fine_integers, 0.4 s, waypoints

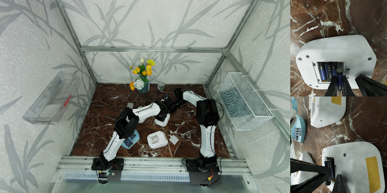R 365 -96 63, -22 67 -71, 67 -42 -61, 0. L 333 -69 61, 28 -17 -94, 84 -42 33, 10. Camera -131 60 892, 62 1 -78, 1 -100 0
36453,-9637,6335,-21535,-9730,-1037,0,33302,-6908,6070,24147,14811,2153,980

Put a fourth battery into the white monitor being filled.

36685,-10281,5147,-22013,-10051,-974,0,33702,-6900,5651,23947,15059,2538,592
